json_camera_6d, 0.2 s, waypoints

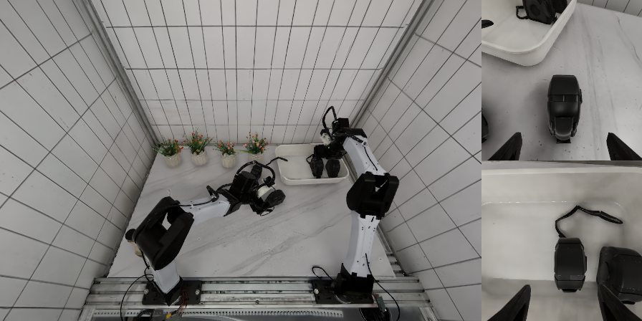R 406 -17 897, -5 32 95, 100 -3 6, 68. L 111 162 784, 73 14 67, 41 69 -59, 80. Camera 796, 0 -65 -76
{"right": {"position": [0.406, -0.017, 0.897], "rotation": [-0.044, -0.948, 0.316, 0.998, -0.025, 0.062], "gripper": 0.068}, "left": {"position": [0.111, 0.162, 0.784], "rotation": [0.549, -0.710, -0.442, 0.413, 0.690, -0.595], "gripper": 0.080}}

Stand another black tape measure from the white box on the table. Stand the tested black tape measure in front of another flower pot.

{"right": {"position": [0.413, -0.027, 0.906], "rotation": [-0.063, -0.957, 0.281, 0.998, -0.052, 0.045], "gripper": 0.068}, "left": {"position": [0.115, 0.154, 0.780], "rotation": [0.544, -0.712, -0.445, 0.417, 0.689, -0.593], "gripper": 0.079}}
